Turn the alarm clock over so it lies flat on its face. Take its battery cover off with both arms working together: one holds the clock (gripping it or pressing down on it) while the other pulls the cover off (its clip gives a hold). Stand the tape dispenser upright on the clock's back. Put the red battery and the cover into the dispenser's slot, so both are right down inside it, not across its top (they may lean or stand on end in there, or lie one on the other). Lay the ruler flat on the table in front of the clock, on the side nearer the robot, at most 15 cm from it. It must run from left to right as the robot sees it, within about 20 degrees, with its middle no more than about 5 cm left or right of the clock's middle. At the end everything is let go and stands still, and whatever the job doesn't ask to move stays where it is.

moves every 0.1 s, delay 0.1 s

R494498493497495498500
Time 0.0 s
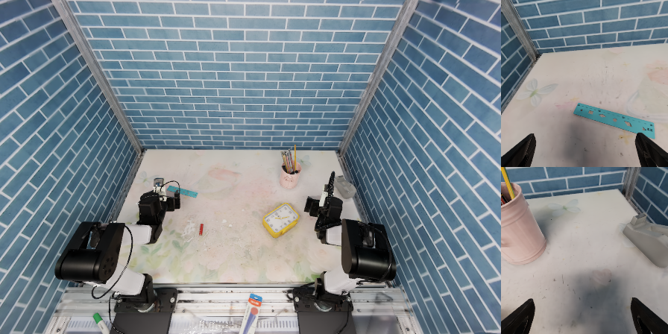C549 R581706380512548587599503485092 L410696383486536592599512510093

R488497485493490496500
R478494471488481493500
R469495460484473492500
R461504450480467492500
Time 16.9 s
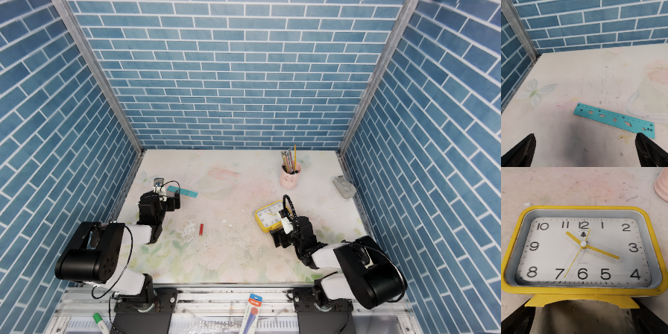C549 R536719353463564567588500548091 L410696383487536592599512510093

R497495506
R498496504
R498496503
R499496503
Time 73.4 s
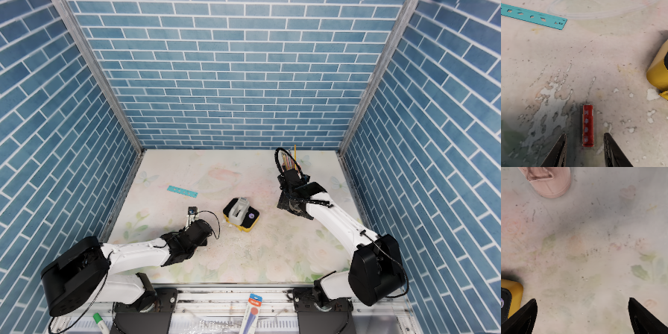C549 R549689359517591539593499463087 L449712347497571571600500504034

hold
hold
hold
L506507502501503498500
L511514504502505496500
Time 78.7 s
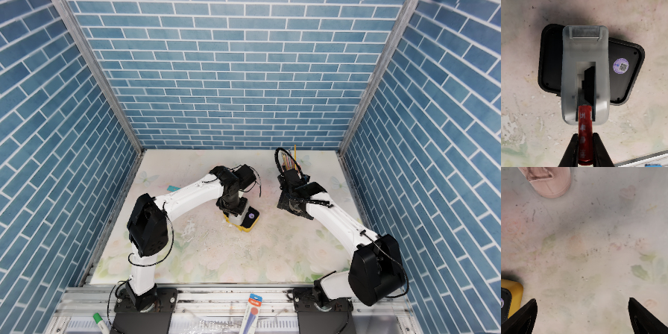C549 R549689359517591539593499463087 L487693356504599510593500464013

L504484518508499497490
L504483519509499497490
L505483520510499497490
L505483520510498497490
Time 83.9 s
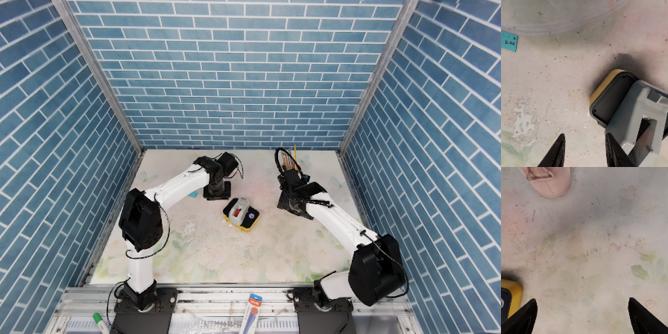C549 R549689359517591539593499463087 L467693373496598519599502513038

L425526543508445505507
L424532542507446506507
L423539539505447507500
L426538537505450508500
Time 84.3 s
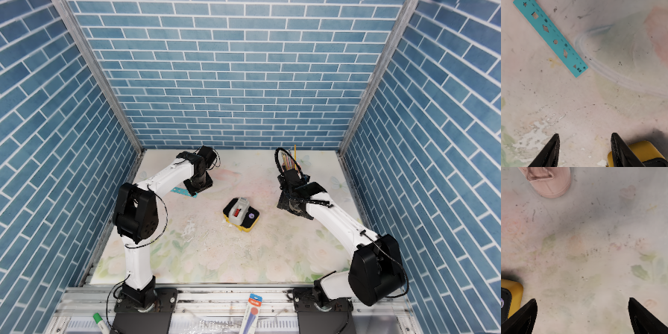C549 R549689359517591539593499463087 L443699386482596520578501563048

L430531538506452508500
L441524534507460507500
L450521528505467507500
L464518517502478506500
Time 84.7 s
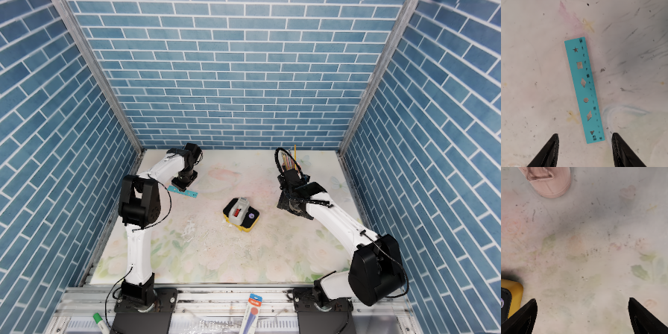C549 R549689359517591539593499463087 L423707398471595515542499591049

L475516512500486505500
L484514503498492505500
L489512500497495505500
L490512498496496504500
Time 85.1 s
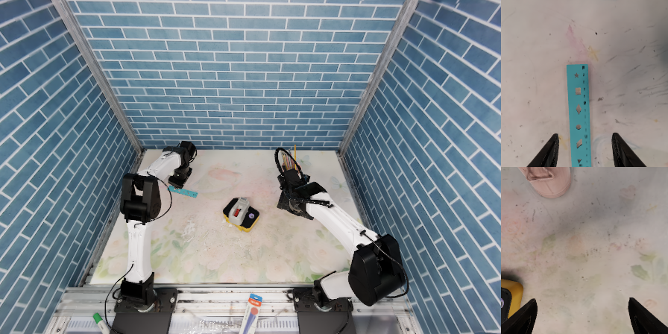C549 R549689359517591539593499463087 L417709402468594514530495595049

L491512498496496504500
L491512497496497504500
L491512497496497504500
L491511497496497504500
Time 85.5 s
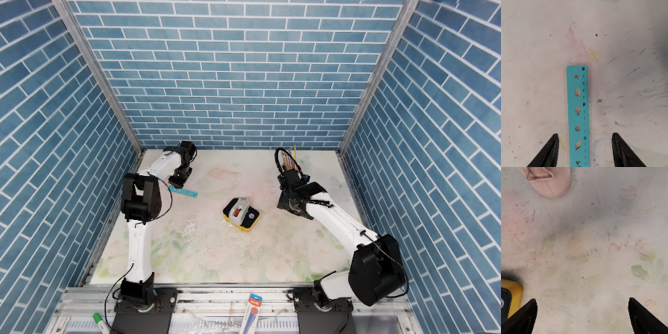C549 R549689359517591539593499463087 L417710402467594514529496596049

L493506498498498503500
L496501499
L499498500
hold
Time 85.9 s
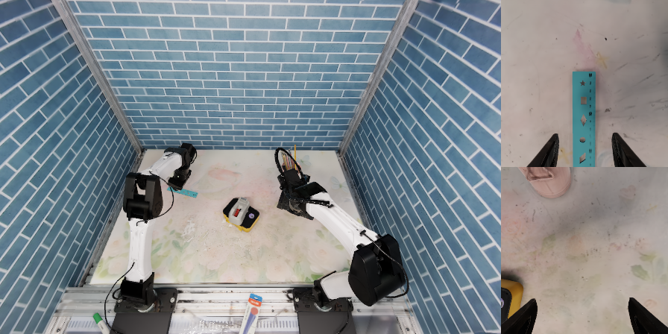C549 R549689359517591539593499463087 L414713402464593510527500596049

hold
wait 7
L501510499
L501520498500502500500
L501526499
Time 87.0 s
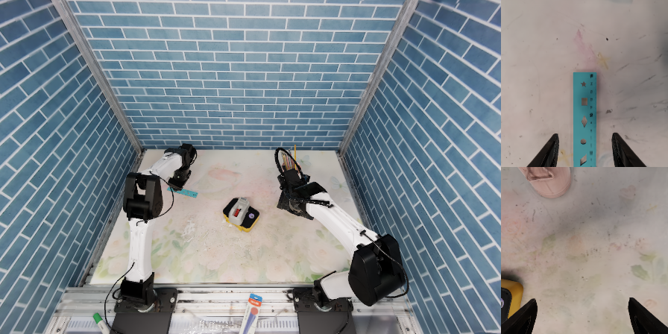C549 R549689359517591539593499463087 L414714401464593509526501596049

L501525504
L502520508503501499500
L502519507
L502518504500501500496
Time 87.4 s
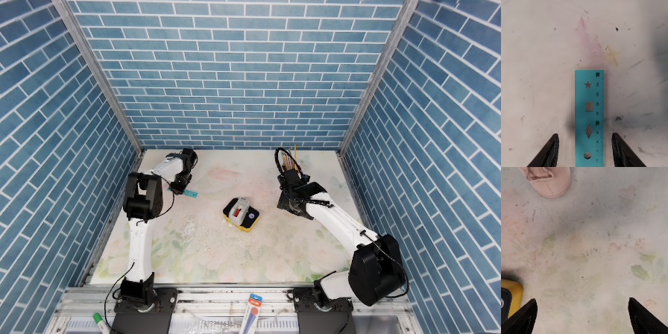C549 R549689359517591539593499463087 L414720401464593511527499596049

L501517502499501500495
L501516501498501500495
L501514500
L501514499498501500495
